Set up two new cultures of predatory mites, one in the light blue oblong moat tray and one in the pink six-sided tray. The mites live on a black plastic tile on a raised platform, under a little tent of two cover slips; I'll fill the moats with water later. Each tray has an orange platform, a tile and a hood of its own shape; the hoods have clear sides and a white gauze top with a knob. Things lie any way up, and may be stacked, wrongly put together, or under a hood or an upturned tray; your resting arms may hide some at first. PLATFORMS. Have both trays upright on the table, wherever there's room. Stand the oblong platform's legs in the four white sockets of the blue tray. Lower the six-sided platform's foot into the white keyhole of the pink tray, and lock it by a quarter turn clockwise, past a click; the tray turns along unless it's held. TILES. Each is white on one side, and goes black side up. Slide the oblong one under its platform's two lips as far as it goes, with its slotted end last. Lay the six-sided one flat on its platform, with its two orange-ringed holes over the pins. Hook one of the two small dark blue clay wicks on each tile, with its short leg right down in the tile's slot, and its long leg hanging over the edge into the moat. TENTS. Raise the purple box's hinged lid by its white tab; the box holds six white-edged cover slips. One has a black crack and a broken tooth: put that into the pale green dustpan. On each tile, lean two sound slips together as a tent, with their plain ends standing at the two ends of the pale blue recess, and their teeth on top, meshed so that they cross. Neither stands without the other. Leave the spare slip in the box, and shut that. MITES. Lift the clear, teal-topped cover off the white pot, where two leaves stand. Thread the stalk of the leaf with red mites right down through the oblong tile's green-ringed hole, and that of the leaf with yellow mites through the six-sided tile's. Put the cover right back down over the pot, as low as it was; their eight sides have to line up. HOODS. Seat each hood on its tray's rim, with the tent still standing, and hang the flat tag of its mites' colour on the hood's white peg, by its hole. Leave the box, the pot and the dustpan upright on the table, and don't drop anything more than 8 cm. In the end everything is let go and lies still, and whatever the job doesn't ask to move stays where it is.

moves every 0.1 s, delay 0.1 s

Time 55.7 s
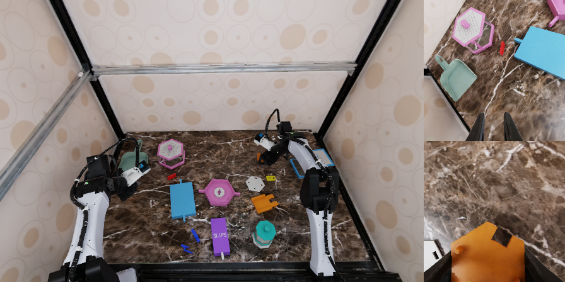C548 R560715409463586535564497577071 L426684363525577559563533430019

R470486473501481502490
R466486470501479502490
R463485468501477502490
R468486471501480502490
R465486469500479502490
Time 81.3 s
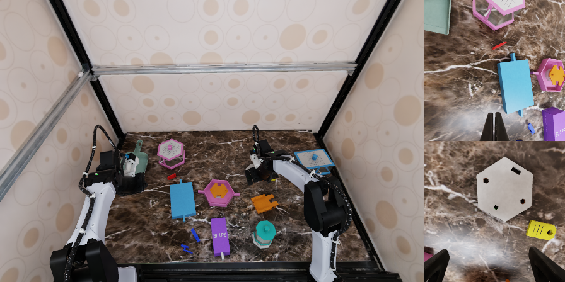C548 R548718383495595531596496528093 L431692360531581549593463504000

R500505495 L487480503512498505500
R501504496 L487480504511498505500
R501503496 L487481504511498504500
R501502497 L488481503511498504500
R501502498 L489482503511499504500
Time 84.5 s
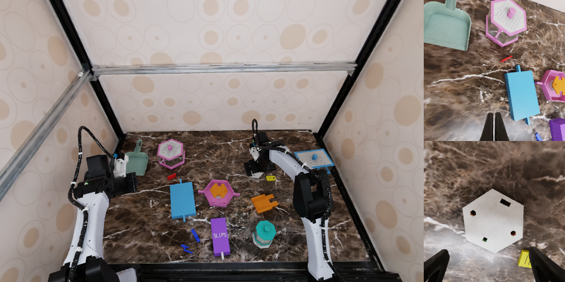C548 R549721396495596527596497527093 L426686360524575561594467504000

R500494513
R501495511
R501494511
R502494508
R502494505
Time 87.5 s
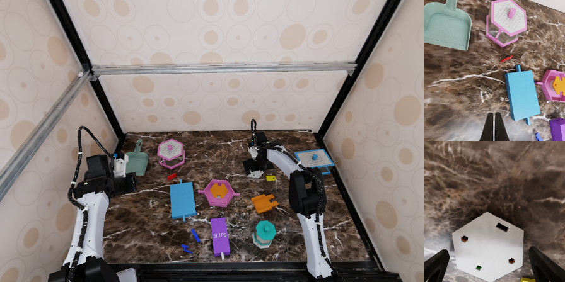C548 R549727402495596529596496528093 L426686360524575561594467504000

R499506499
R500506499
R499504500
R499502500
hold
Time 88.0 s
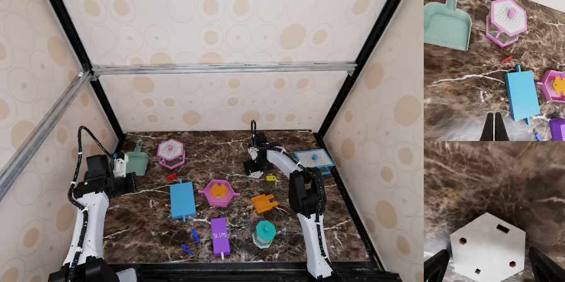C548 R549728402495596529596496528093 L426686360524575561594467504000

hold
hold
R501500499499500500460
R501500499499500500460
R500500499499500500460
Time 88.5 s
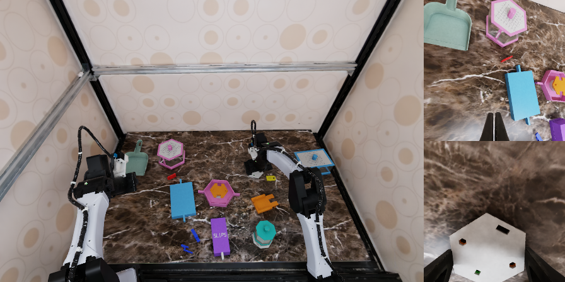C548 R549728402495596529596496527080 L426686360524575561594467504000

R500500499499500500460
R500500499499500500460
hold
hold
hold
hold
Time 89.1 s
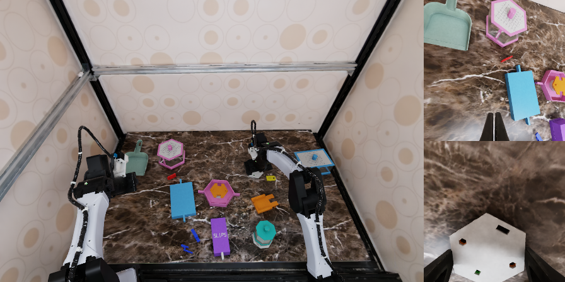C548 R549728402495596529596496528080 L426686360524575561594467504000

R499495501501500501490 L511498501504506498540
R499491503 L523495503509511496540
R499486503 L535492504514517494540
R499480503 L542490504518520492540
R499471500 L545486504521522492540
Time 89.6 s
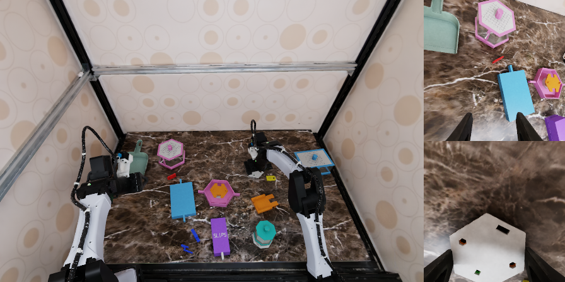C548 R549727402495596528596497528080 L432685361532571563593463494057

R499464496501500502490 L545483506522522491528
R494462491501499507490 L546482507523523491512
R489458490503498512490 L545481507524523491500
R482451486505496519490 L545481506524523491500
R478444483507496524490 L545479505525523491500
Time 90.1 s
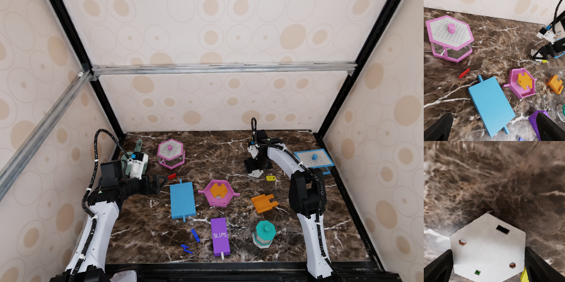C548 R547722399490597524596503529080 L448683364555553564583457464093

R474439484509495527490 L545477504525523491500
R471438487510495529490 L544477503525522491500
R468439488511495530490 L543479503524522491500
R468441486510495531490 L543482503523522490500
R468442485509495532490 L542483503523522490500
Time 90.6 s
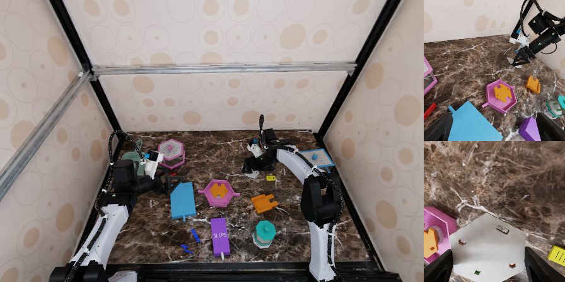C548 R540708389462589525589529534080 L466677366576530557565462434093

R468439485510495532490 L542481502523522490500
R468437485510495533490 L541479500524522490500
R467436483510495533490 L540478499525522490500
R475446490510496525490 L527483496519515493500
R475445489510495525490 L526483495519515493500
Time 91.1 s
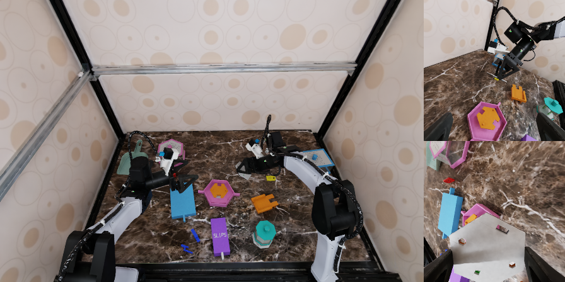C548 R531695382435571525575555538080 L483673369591510540541472413093

R474444487510495527490 L528481495520516493500
R472441481509494530490 L535483497522519492500
R471435479510494532490 L538481498523520491500
R468430478512493533490 L536475498525519490500
R468429476512492533490 L532472496525518490500
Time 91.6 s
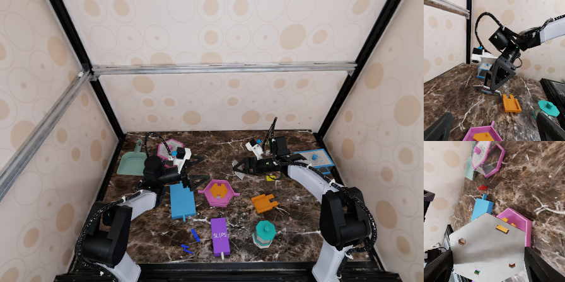C548 R525685376417550525556572540080 L498672370598495520519484403093

R476439483512493525490 L520476493520513493500
R480441485512494524490 L508482492514507495500
R483444486512495522490 L500487492509503497500
R484447482511495521490 L498492495505501498500
R486449484512495518490 L498496497503501499500
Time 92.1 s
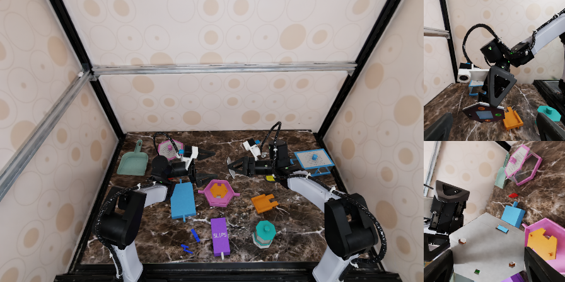C548 R519675371407527524535583543080 L505665369599486504504501400093

R489450485512496516490 L498498498
R492453486512497515490 L499499499
R493456486512497513490
R493458486512497512490
R494459486511498511490 L499502501
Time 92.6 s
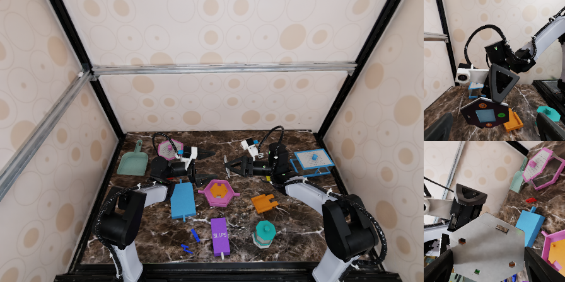C548 R515669369403514522523586546080 L505664368599485503503504400093

R495462486511498511490 L499502501
R496464486510498511490
R497465487511498510490
R498468488510499508490
R499472490510499506490
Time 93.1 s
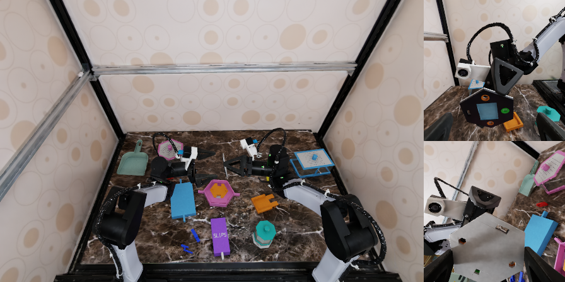C548 R513665367402506521516587548080 L505664368599485503503503400093

R500475490509499505490
R501476491509500504490
R501476491509500504490
R501478492508500504490
R500482495507500503490
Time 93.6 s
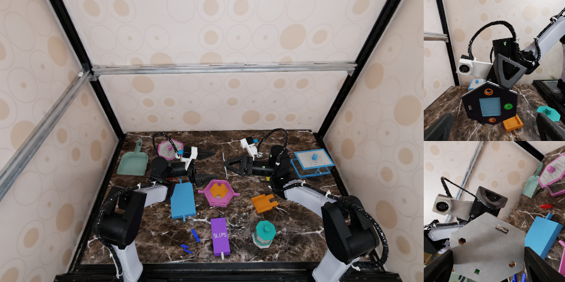C548 R513661365402502520513585552080 L505664368599485503503503400093

R500490498504500502490
hold
R500502501
R500503501
R500503501
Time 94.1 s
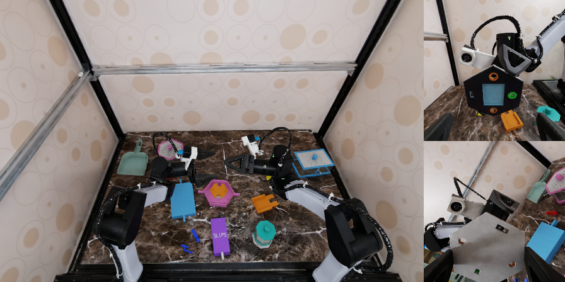C548 R513658364402500520511582556080 L505664368599485503503503400093

R500503501
R500503501
R500503501
R500503501
R500502501
R500502501
R500502501 L505499501
R500502501 L509498501
R500502501 L512497502
R500502501 L513495502
R500502501 L512493504503498499500
R500502501 L511491506504497499500
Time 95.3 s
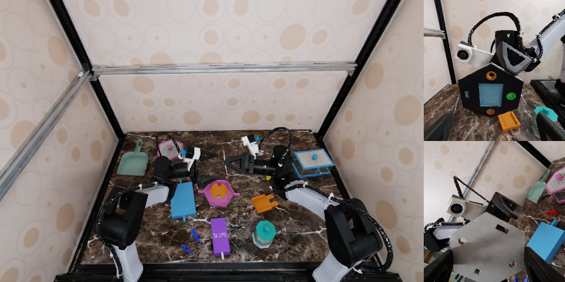C548 R513658364402500520511582555080 L508666367599486502502500400093

R500502501 L510490506504497499500
L511489506504497499500
R500502501 L508490505503498499500
L506490505503498499500
L503491504503498499500
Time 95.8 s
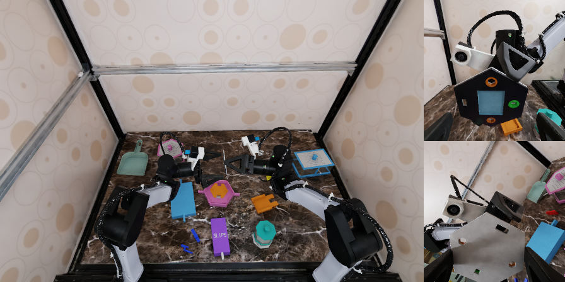C548 R513658364402500520511583555080 L511665368599486502502501400093

L503491504504498499500
L503491503504498499500
L503490503504498499500
L502491502503499499500
L501493501
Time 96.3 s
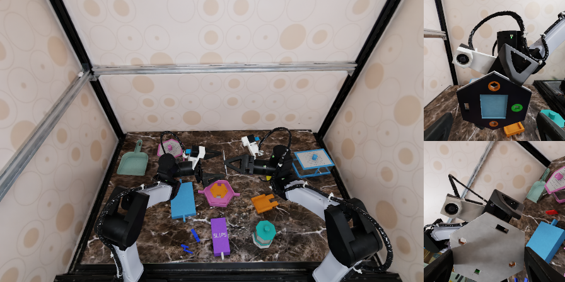C548 R513658364402500520511583555080 L511664369599486503504502400093

L500496500
L500497499
L500498499
L500498499
hold
L500498499
L500498499
L500498499
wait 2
L502499499
L504499500
L506499500
L506499501
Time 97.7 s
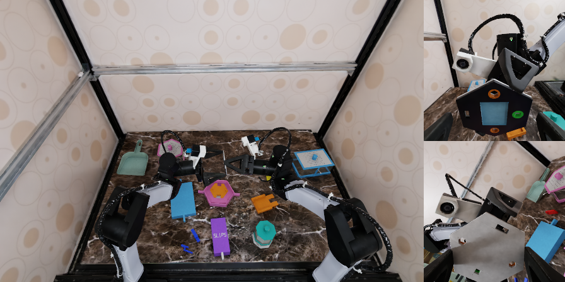C548 R513659364402500520511583555080 L512663369599485503503504400093

L506501502499499500500
L506502503
L507503504
L507503504
L505504504
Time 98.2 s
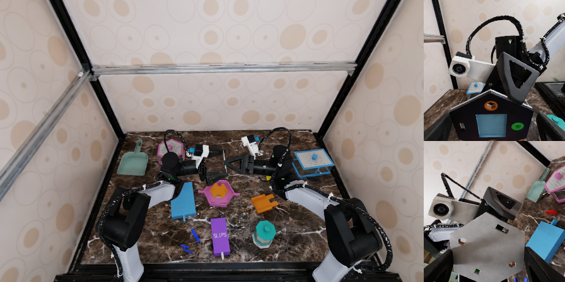C548 R513659364402500520511583555080 L515662368599485502503505400093

L502506504
L501507504
L500507504
L500507504
L500507504
L500506504
L500506503
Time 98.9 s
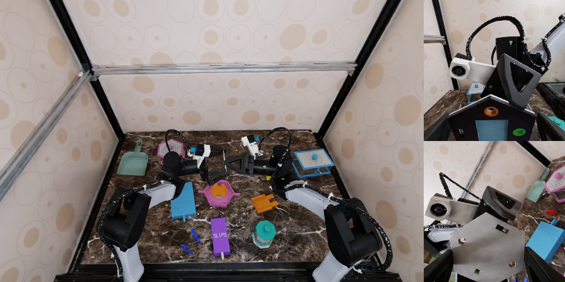C548 R513659364402500520511583555080 L516661369599485503504505400093

L500505503
L500503502
hold
hold
hold
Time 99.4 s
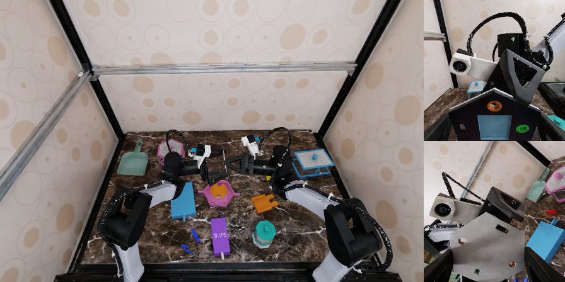C548 R513659364402500520511583555080 L516663369599486503504503400093

hold
L500500500500499499460
L500500500500499499460
L500500500500499499460
L500500500500499499460
L499500500500499499460
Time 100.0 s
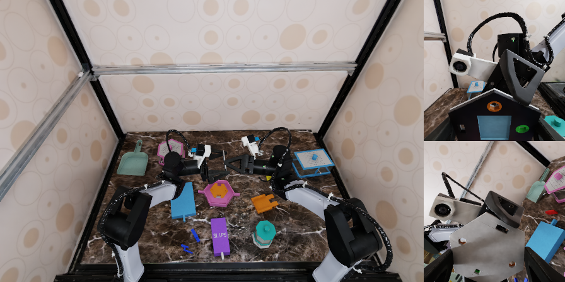C548 R513659364402500520511583555080 L516663369599485503504503400079

hold
hold
hold
hold
hold
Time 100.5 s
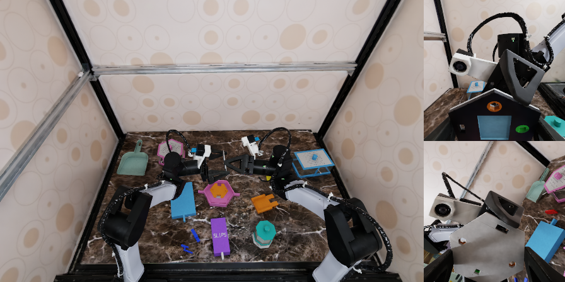C548 R513659365402500520512583554080 L516663369599485504504503400079

hold
hold
R500498500501500500515
R500498500501500500515
R500498500501500500513
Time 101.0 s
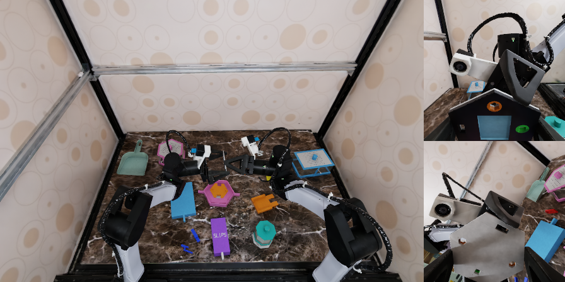C548 R513659364402500520512583554086 L516663370599484505505503400079

L501502498
L501503497499503502490
L501503497499503502490
L501503497499503502490
L502503497498502502490
L501502498
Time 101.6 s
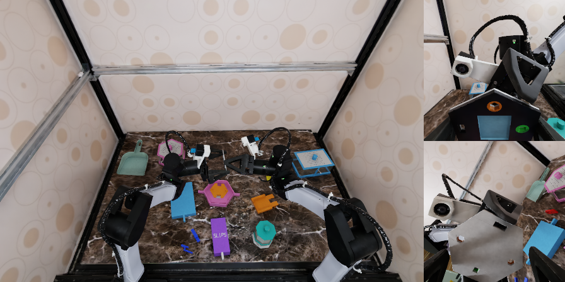C548 R513659364402500520511583554093 L516663370599484505506504400079

hold
hold
L500497499
L500496499
L500496499
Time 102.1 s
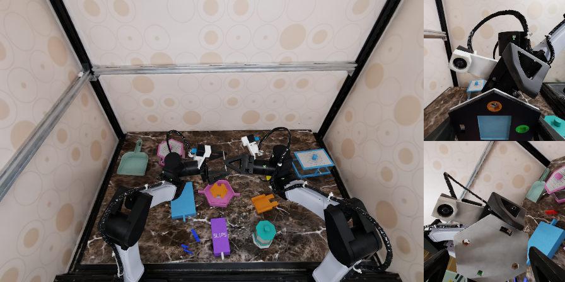C548 R513659364402500520511583555093 L516664370599486504505501400079

L499496500
L499496500
L500496499
L500496499
L500496499
R504500500 L500496500
R508500500 L500497500
R511500499 L500497500
R513500497 L500498500
R522500494 L500498500
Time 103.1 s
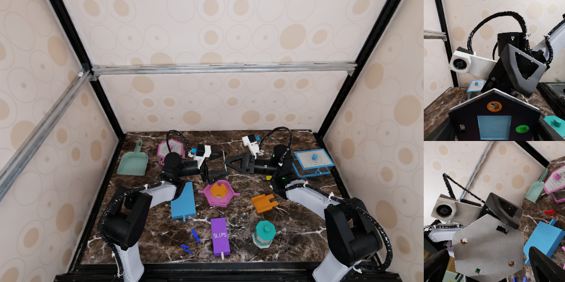C548 R515659365402500521512583555093 L516664369599486504505502400080

R531501490
R535504489499501497500
R534506489498503495500
R534511488496506490500
R537518489494509486500
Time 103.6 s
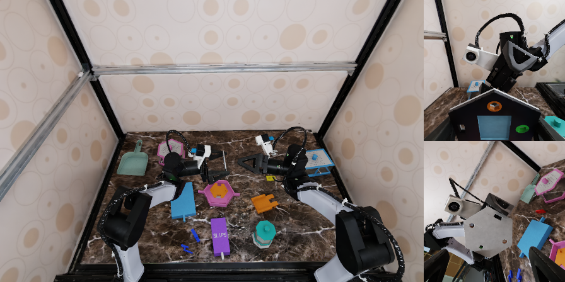C548 R527657364403502526517582555093 L516663369599486504505502400080

R542525491491511483500
R544531493490513482500
R532528494490510486500
R532526493491511486500
R535523493491512485500
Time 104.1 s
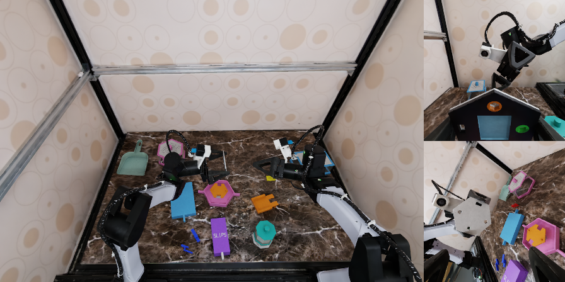C548 R542662362411522541540580544093 L516663369599485504505502400080

R529517494494509487500
R534515495494511486500
R535519494493511485500
R529517493493509488500
R534517493493511487500 L499506502500500506490
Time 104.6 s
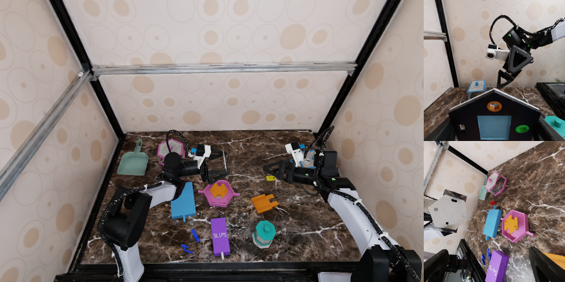C548 R554666362424539552560574532093 L516663369599485504505502400080

R536517492493512486500 L498513503500500511490
R530514493494510488500 L497514502499501512490
R534514494495511487500 L498522500497502516490
R536515494494511486500 L497532500495503520490
R531513494494510488500 L497532500494503518490
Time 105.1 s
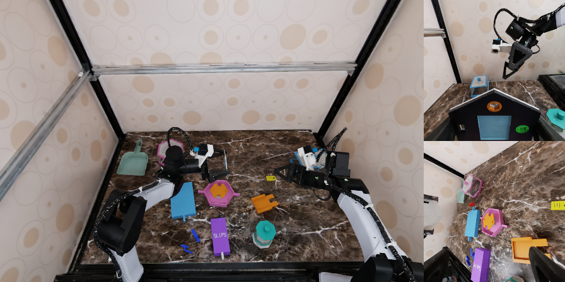C548 R565670361438552558573565519093 L516664370600495505505508400080

R534513494494511487500 L496535498493503520490
R536514493494512486500 L496539496493503522490
R531512494495510489500 L496533495493502519490
R535513494495511487500 L495536494493502520490
R537513494494512486500 L495541494492502522490
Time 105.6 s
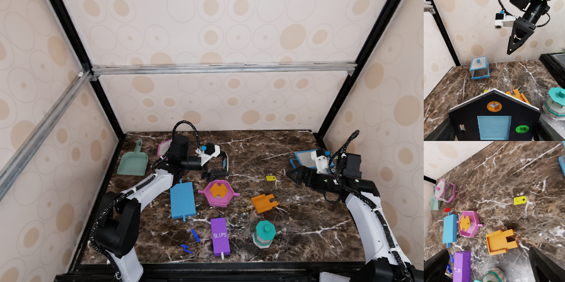C548 R577675360457565563585553504093 L516671372598517505503509401080

R531511495495510488500 L495535494492502519490
R534510495495511488500 L496540495491502521490
R536511495495512487500 L496551493489502524490
R528509495496510490500 L497556494488502527490
R516506496497506494500 L495557493488501528490
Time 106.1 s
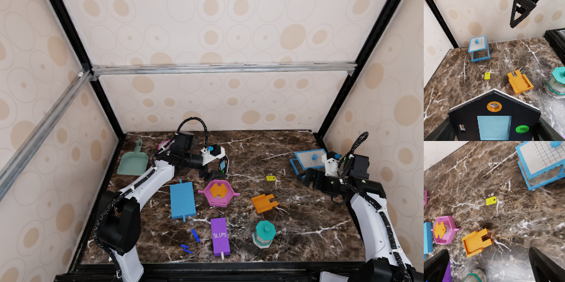C548 R590679359477574563592538488093 L514676374591540507502512401080

R506503497499502497500 L494555492488501529490
R502502497 L493554491488501530490
R501501498 L492553491489501530490
R500502498 L491554490488501530490
R500502498 L489554490488500530490
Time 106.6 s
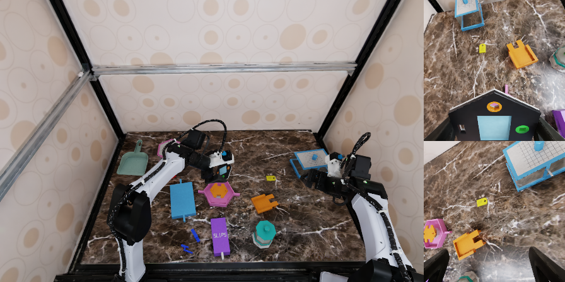C548 R592680359483575563593534485093 L514688375574567507499511401080

R500502498 L488553490488500530490
R500503498 L488552489489500530490
R499503498 L487550489489500531490
R499503498 L487549489489499531490
R499503499 L485549489489499531490
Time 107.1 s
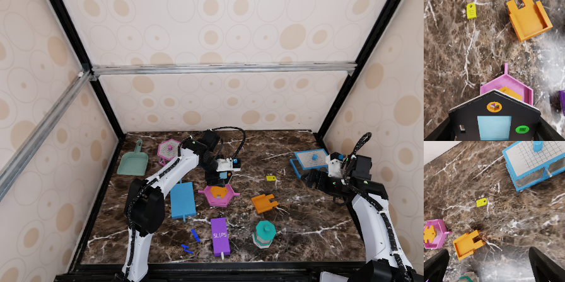C548 R593680359483575564593534485093 L513700377548588507496510401079

R499502499 L485541486489499524490
L484539485488499522490
L484535485489498521490
L486534487489498520490
L488533485489498517490
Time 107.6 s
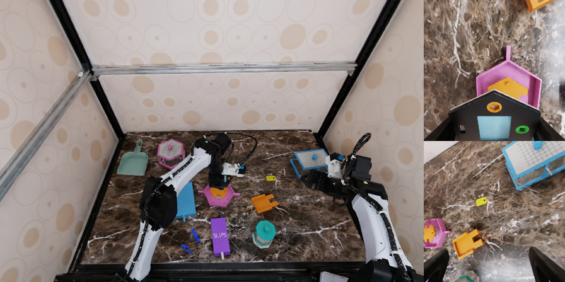C548 R593680359483576563593534485093 L511708378525597507493509401079

L487531483488498516490
L487529484489498515490
L488528485489498515490
L489530484489498515490
L489530483489498515490
